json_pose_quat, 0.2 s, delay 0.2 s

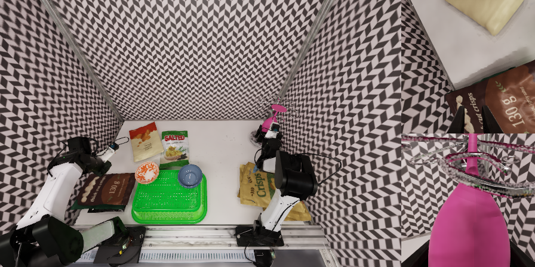R 488 -438 189, 95 -31 6, -31 -95 0, 79. L 277 420 162, 41 17 -89, -45 -82 -37, 20. Camera -45 -55 793, 64 1 -77, 0 -100 -1
{"right": {"position": [0.488, -0.438, 0.189], "rotation": [0.114, 0.678, -0.108, 0.718], "gripper": 0.079}, "left": {"position": [0.277, 0.420, 0.162], "rotation": [0.144, -0.936, 0.267, -0.180], "gripper": 0.020}}

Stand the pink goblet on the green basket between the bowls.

{"right": {"position": [0.494, -0.417, 0.190], "rotation": [0.189, 0.660, -0.173, 0.706], "gripper": 0.074}, "left": {"rotation": [0.144, -0.936, 0.266, -0.179], "gripper": 0.021}}
